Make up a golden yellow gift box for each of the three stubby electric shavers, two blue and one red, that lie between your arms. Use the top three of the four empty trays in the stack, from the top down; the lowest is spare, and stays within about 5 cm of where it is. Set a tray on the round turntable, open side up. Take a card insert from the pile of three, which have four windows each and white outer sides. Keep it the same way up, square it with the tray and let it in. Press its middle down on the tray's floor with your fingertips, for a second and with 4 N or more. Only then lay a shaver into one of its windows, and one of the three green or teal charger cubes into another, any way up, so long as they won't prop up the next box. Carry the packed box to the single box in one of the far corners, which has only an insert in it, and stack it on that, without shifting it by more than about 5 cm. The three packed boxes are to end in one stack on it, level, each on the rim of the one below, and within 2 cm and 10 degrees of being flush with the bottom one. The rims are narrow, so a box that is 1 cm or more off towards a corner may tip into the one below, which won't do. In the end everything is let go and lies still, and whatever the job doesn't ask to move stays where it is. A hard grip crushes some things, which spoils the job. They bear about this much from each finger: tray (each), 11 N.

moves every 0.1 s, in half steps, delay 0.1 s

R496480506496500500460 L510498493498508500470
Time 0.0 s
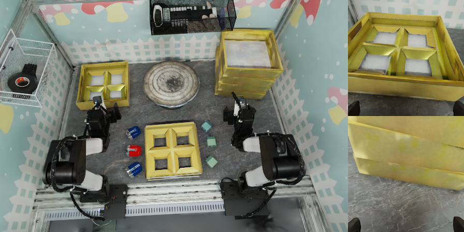C563 R576728377513540591598482494092 L416725377486538591598496517092

R489462511492500502460 L519494483494514500470
R483430521490500501460 L532490472492524500485
R478406529488500503476 L542484466490532499500
R481418521482502503485 L546490465488534499500
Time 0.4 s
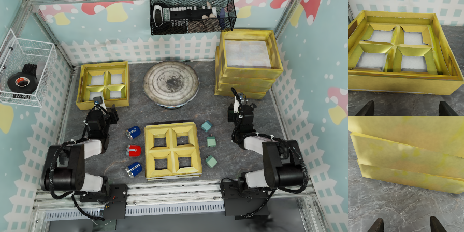C563 R575721379511543590598482496037 L418723375491540591599496511063

R483434513476504505500 L548500461484538501500
R484446505470504504500 L549508457480538501500
R482442505470506506500 L549508455480538503500
R484428507472506506500 L551504455482540503500
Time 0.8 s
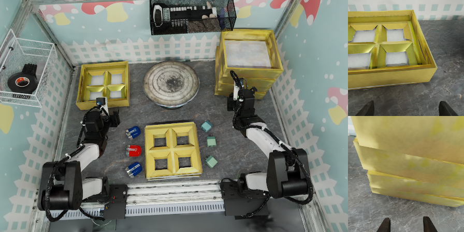C563 R571707384510549587599483499029 L425720370506544589600496496063

R482426507474506506500 L551500457482540503500
R484434505472506506500 L551494459484540503500
R482446505467506508500 L550488461486540503500
R482448507465506508500 L552480463488540503500
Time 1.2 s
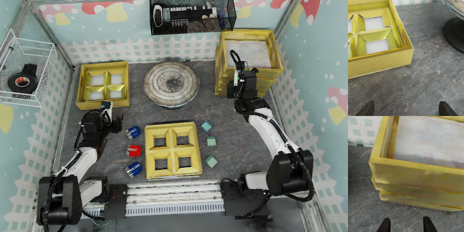C563 R567691389508556583599486500029 L431722363520553583598496479063

R481446509467506510500 L552478463488542503500
R479450519467506510500 L554478461488542505500
R474458526467506512500 L555478459490542505500
R472468532467506514500 L557480457490542505500
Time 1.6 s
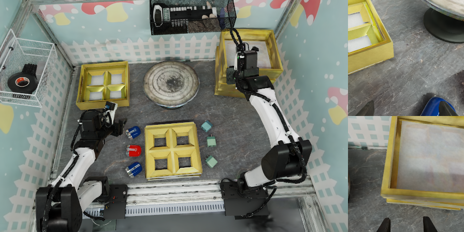C563 R564679395508565576599490498029 L437720358531559575593496464063

R473492540467506514500 L557478455490544505500
R475510547467508514500 L559478453490546505500
R479522545471506514500 L553476457492542506500
R488538533475506511500 L559476450492546507500
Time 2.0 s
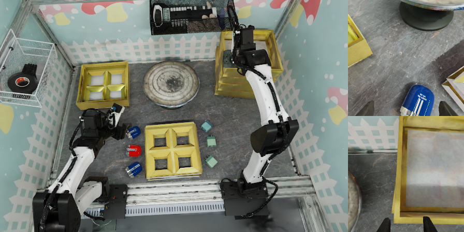C563 R559674409505574567600497497029 L445718352543565562584496446063

R495546518479504509500 L564474444489550509500
R496532504486504505500 L572470438489556509500
R500514500494504504500 L572470434489558511500
L570478432489556511500
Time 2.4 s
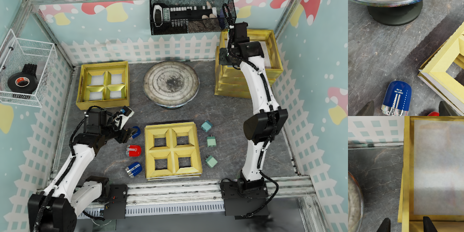C563 R558680411503579561600498497029 L453715346551570550571498430063

R502494498 L568484430487556513500
R502494498 L566488430487554515500
R502494498 L564486432489554515500
R502494498 L562490434493554516500
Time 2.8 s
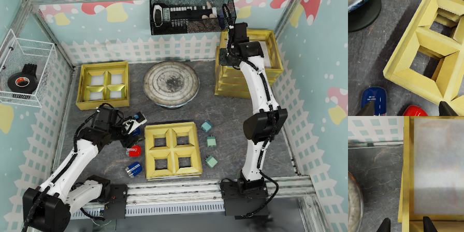C563 R558681411503579561600499496029 L464713336557577530549498413063

R502494498 L556496439495550518500
R502494500 L537498456497536514500
R500494500 L530502466497528512500
R500496500 L526504472499524510500
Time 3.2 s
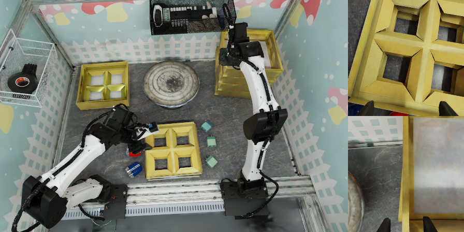C563 R558680411503579561600499495029 L473714327556582514527498404063

L530504474501524510500
L527502478502524508500
L521502487502516506500
L516502493502512502500
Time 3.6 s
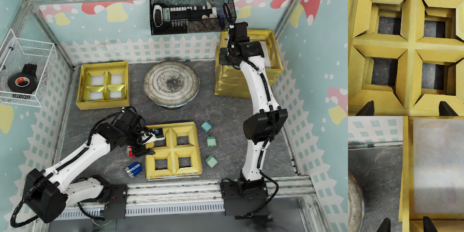C563 R558680411503579561600500495029 L478717323552585506515498401063

L516502495502508502500
L516502497504508500500
L518504497504508500500
L516506499502506498500
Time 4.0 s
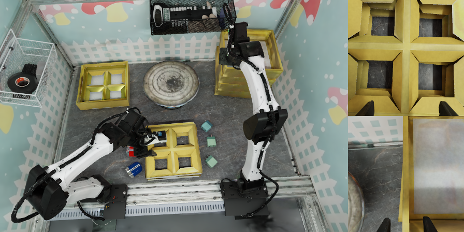C563 R558680411503579561600500495029 L479718322551586505511499401063

L512506499
L508506498
L506504496
L504504496
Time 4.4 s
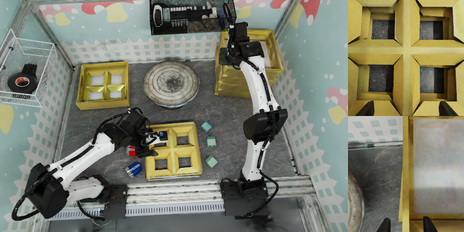C563 R558680411503579561600500495029 L480718322552585505511499401063

L504504494
L504504494
L502504494
L502502496
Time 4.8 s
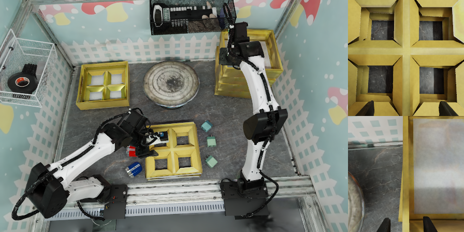C563 R558680411503579561600500495029 L481719322552585505510499400063

hold
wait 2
R501514510 L508516500
R501530520 L516534501
R502548532 L522550501
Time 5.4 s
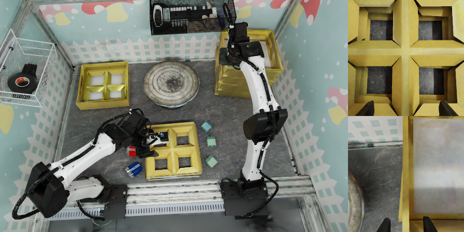C563 R558680411503579561600500495029 L481720322552586504509499400063

R501558544 L524550505
R502546540 L519528511
R499548542 L519518515504496496500
R498548538 L517516515506496496500
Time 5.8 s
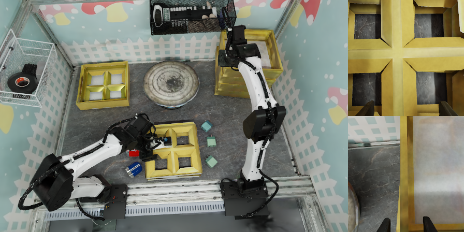C563 R558687415504580560600499494029 L484729321551586502507498400063

R498542534 L513516511504496498500
R498542532 L509520509
R498538530 L509516511502494500500
R498538528 L509516511502494500500
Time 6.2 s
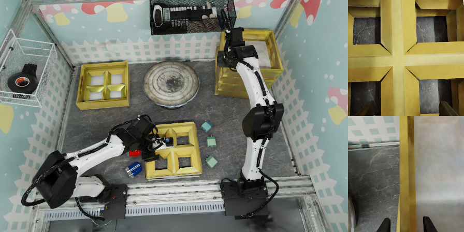C563 R558691417504579561600500494029 L486731321552585502506498400063

R499534524 L507514510502494500500
R499530518 L505514510
R499524514 L505514510
R497522512 L506516508
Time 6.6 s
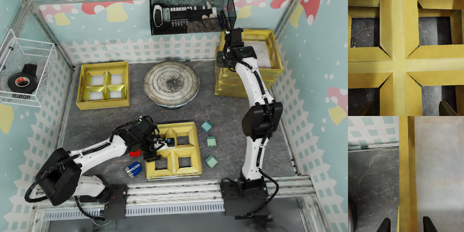C563 R558693419504579561600500494029 L487734321552585502507498400063

R497520512 L508516506
R499520512 L506512508
R499518510 L502506508
R500514506 L499502510
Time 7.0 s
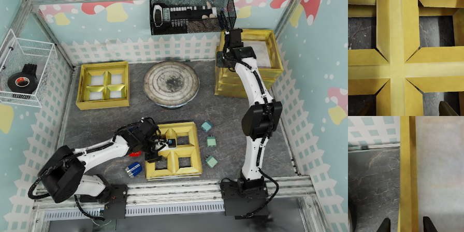C563 R558694420504579561600500494029 L488736321552585502506498400063

R500506502 L498500508
R500504498 L498500506
R500504498 L496502506
R500504498 L498502506
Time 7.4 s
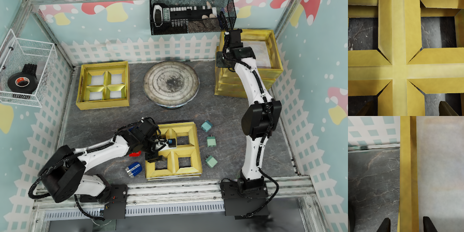C563 R558695421503579562600500495029 L489736322552585503507499400063

R500504498 L498500504
R500504498
R500504498
R500504498
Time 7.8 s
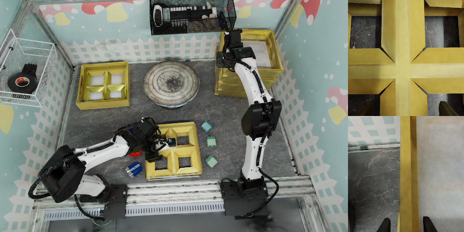C563 R558695421503579562600500495029 L488736322552585504509499400063

R500504498
hold
R500504498
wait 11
R500502498498500500480
R500502498498500500481
R498500498500500502491
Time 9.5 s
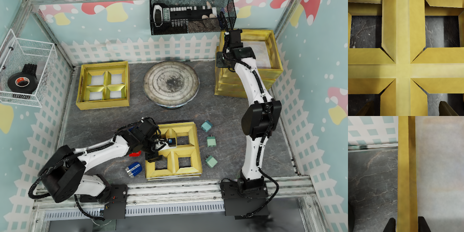C563 R559696421503579561600499495008 L488736322552585504509499400063

hold
hold
hold
hold
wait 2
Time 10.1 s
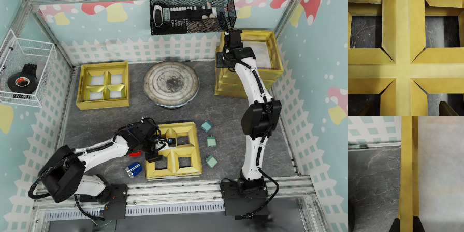C563 R558696421503579561600500495008 L488736322552585504509499400063

hold
R498494498498500496500
R498492498499500490500
R496478494499500488500
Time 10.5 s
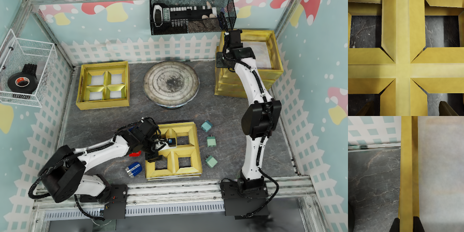C563 R559696421503579561600500495008 L488736322552586504509499400063

R498466494501502486500
R497452484501502486500
R493438476505500488500
R495440482506500492500
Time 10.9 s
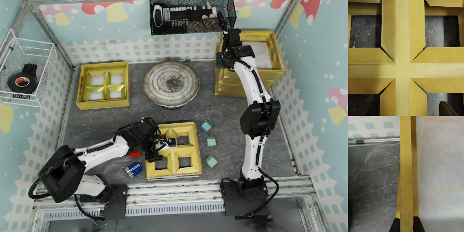C563 R559695419506582557600496495008 L488736322552586504509499400063

R498444492510500495500
R500442498514500495500
R500442502516500495500
R500442502516500495500
